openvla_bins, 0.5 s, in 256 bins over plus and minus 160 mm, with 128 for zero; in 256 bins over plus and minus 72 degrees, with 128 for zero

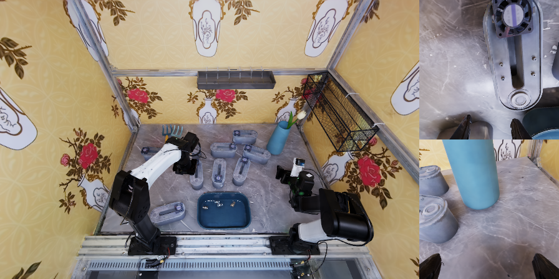R 409 154 917, 7 -48 88, 99 16 1, 92. L -109 164 854, 3 57 82, 100 6 -7, 40. Camera 886, -1 -64 -76

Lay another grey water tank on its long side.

128 128 128 128 128 128 255 132 136 150 127 126 128 113
